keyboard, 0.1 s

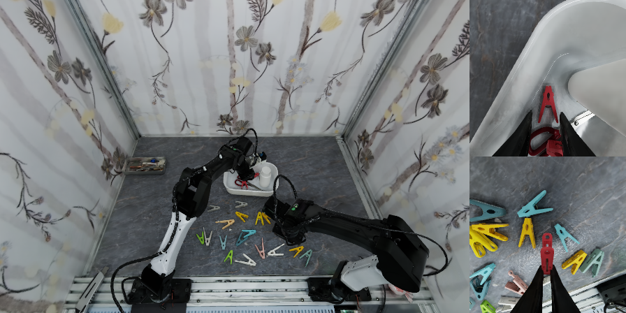R 198 834 301, 9 99 14, 88 -1 -48, 11. L 74 865 598, 41 89 19, 41 1 -91, 39. Camera 891, 0 77 64, 100 0 0

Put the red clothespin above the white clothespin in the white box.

R> x11 L> x1
